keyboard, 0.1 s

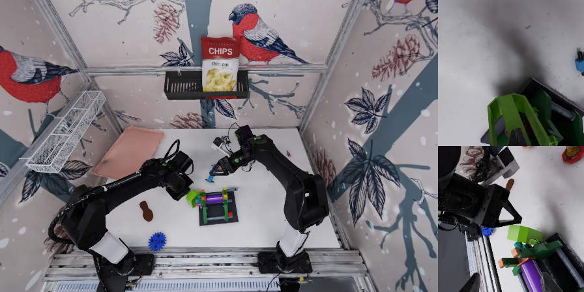R -22 659 419, -82 55 -14, 31 64 70, 47. L -151 775 387, 20 97 15, 71 -24 66, 0. Camera 881, -1 77 64, 100 1 0

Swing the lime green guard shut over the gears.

L> d4 s6
